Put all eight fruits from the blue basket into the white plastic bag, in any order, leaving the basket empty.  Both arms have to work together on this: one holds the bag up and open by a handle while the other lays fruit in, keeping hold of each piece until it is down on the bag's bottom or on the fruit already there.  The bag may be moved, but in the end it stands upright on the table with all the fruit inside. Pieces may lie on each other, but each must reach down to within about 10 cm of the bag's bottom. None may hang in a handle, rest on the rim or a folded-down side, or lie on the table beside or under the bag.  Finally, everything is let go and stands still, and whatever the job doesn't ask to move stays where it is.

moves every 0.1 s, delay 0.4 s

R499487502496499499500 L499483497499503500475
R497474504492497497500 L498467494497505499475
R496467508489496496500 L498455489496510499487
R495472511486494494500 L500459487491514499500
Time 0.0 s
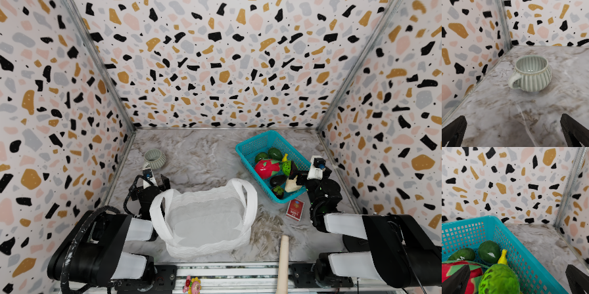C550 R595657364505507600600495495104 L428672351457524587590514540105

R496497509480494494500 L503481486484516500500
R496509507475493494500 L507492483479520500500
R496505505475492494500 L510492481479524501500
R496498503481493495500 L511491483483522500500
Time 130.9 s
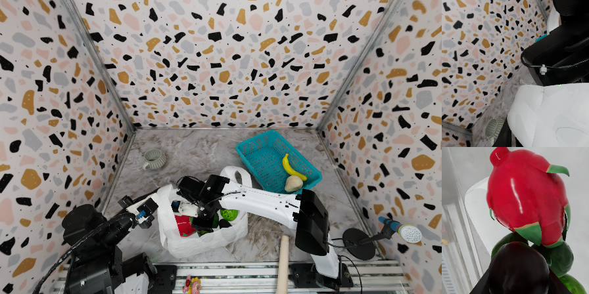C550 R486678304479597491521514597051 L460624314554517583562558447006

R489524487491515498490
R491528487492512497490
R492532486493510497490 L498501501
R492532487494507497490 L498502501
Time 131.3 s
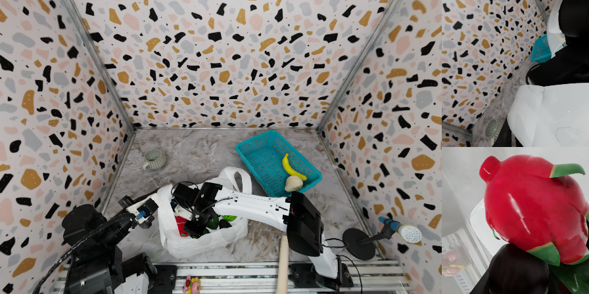C550 R480681301475596489542522588051 L461624314555517582561559447006

R493535488495505496490 L498502501
R495536491496504496490 L498502501
R493523497498504500490
R490507500500504504490
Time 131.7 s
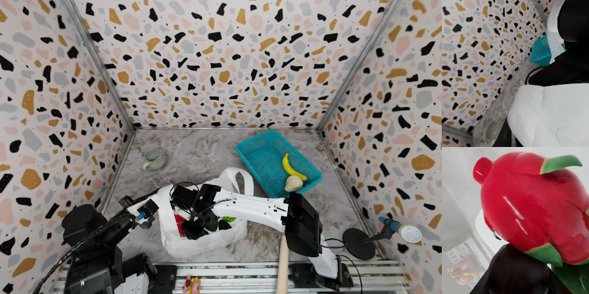C550 R479681299473595487551526582051 L461623314555516582561559447006

R490510500500503504490
R490510500500502504490
R490510500500501504490
R491510500500501503490
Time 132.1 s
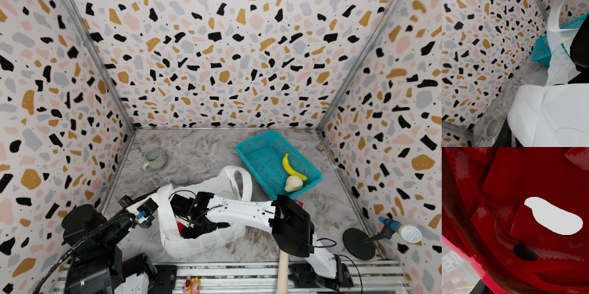C550 R480691296480597483556525579051 L460623315554517583562559448006

R491510500500501503490
R491510500500500503490
R491510500500500503490
R491510500500500503490
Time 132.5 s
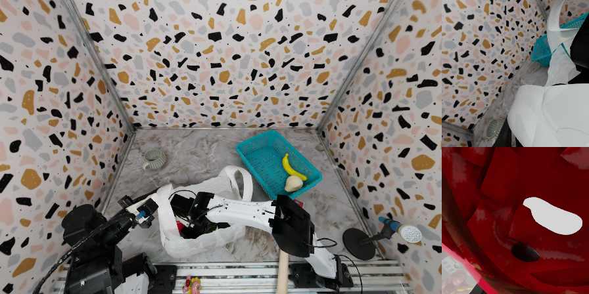C550 R479691296479596484557525578051 L460623315554517583562559448006

R491510500500500503490
R492510500500500503490
R492510500500500503490
R492510500
R493510500
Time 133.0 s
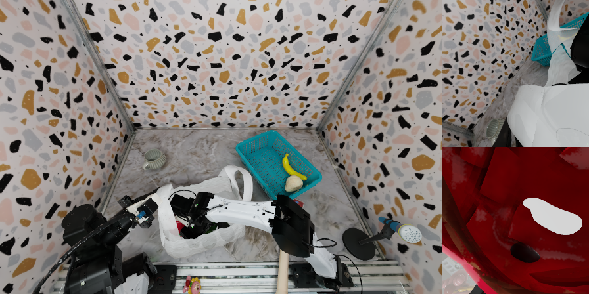C550 R479691296479596484557526578051 L460623315554517583562559448006

R493509500
R493509500
R493509500
R493509500
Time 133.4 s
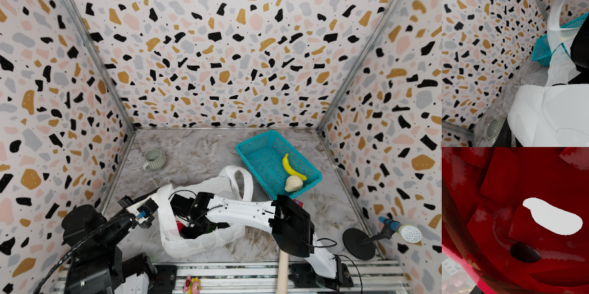C550 R479691297478596484557526578051 L460623315553517583562559448006

R493509500
R493509500
R493509500
R497505500500500501520
R500500500500500500520
R502490503501497501514
R504476505503493502500 L502499499502502501495
R505466510506487504500 L503498499503502502495
R505456513509481507500 L503497499503503502495
R505449517512477510500 L502496499504502503495
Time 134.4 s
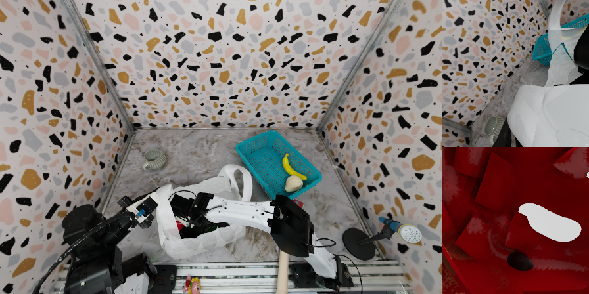C550 R479692297479596484557526578070 L460624315552518584564556448006

R505442520514475513500 L502495499504502503495
R503436522516474515500 L502496499504502503495
R503436522517473515500 L501496499503501503495
R504436522518474514500 L501496500503501502495
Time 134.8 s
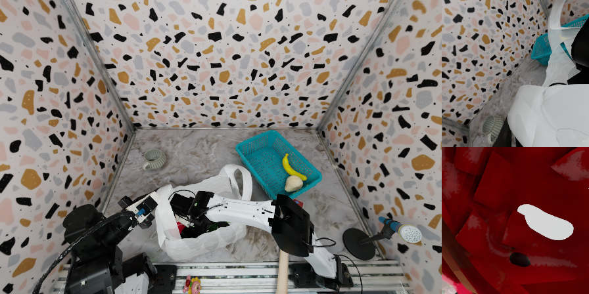C550 R482689298482597484546523586070 L460625315552518583565555447006

R505434522519474513500 L500496500503500502495
R507423523521478514500 L499497501
R509413523522482515500 L499497501
R507428516517488512500 L499497501
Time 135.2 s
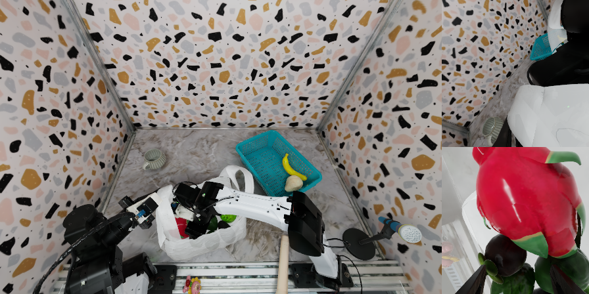C550 R484678303476597490523515596070 L460625314554518582563556447006

R508425514516494512500 L498498502
R510424513515500511500 L498498501
R513416513514507513500 L499499501
R510427510511507513500
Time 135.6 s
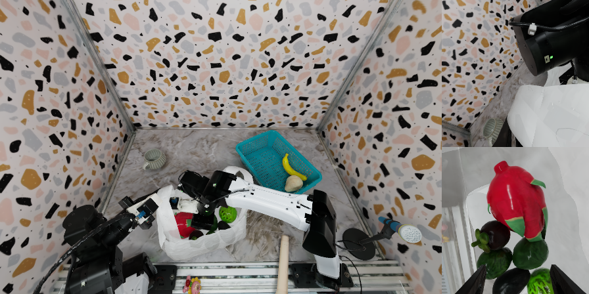C550 R486662309468595501504501600070 L461624314554517582563557447006

R512423509510511514500
R510425509508516516500 L498501501
R509421510507521519500 L498501501
R509423510505523522500 L498501501
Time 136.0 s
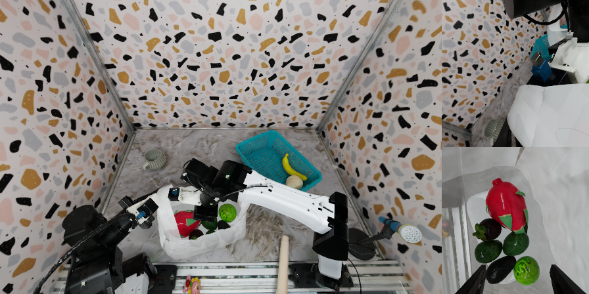C550 R488646312463592511506490599070 L461624314554516583562558448006

R508425511504524524500 L499501501
R506432511503523525500 L499501501
R504436513502523527500
R503440516502523528500
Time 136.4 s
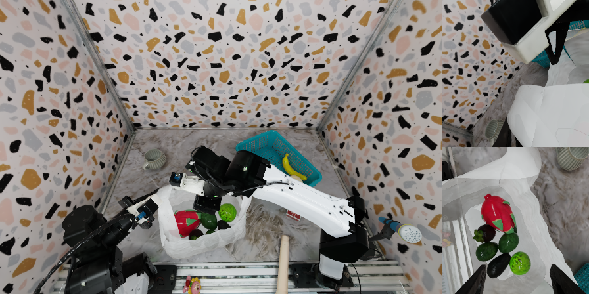C550 R489632315456587522523487596070 L461624314554516583562558448006

R502441520501523530500
R508447526499524529500
R514450532498525528500
R523454537497525524500
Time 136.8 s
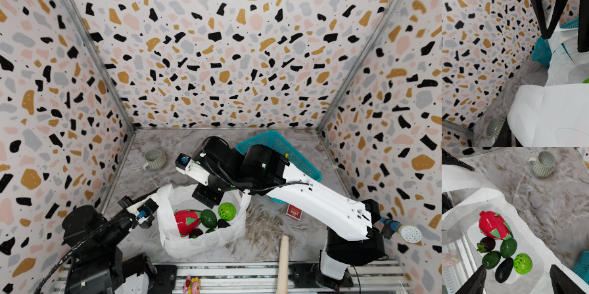C550 R490621317449580532544492589070 L460624315553517583563559449006

R529455536497524521500
R527458529498519518500
R531462524498517515500
R535464521498516513500
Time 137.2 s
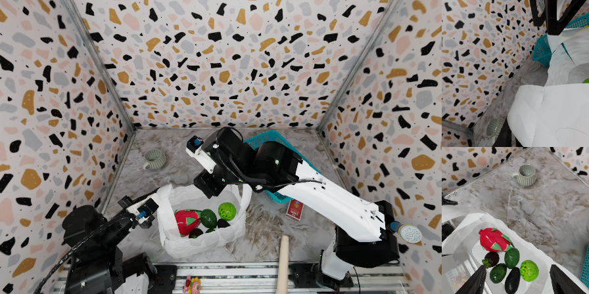C550 R493616325446574540564505577070 L460624315553517583563559449006

R539465520497516511500
R542469519497515509500
R543474516497515507500
R543481514496514505500
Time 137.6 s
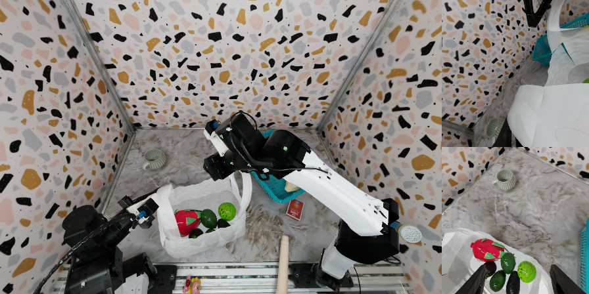C550 R501616336451575545578513562070 L460624315553517583562559449006

R543486511496514504500
R542488510497514503500
R541491509497513502500
R542496506497513500500
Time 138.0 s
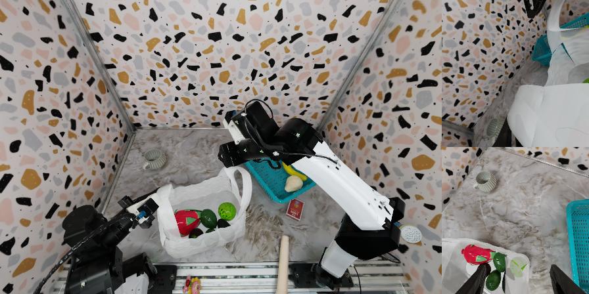C550 R514617344460579546587517546070 L460624315553517583562559449006

R543500506497513498500
R542502505497512497500
R542502505497513496500
R542504505498513495500
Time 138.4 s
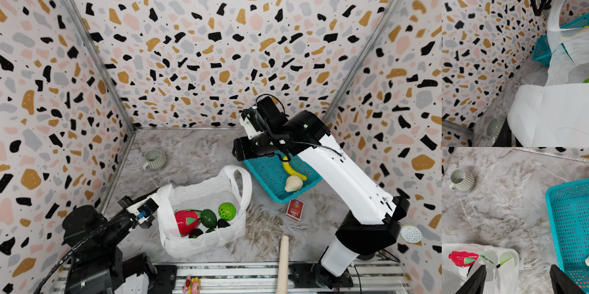C550 R526621349470585544594516531070 L460624315553517583563559449006

R541506504498513494500
R541510504497513493500
R541509504497513492500
R538509505497512492500
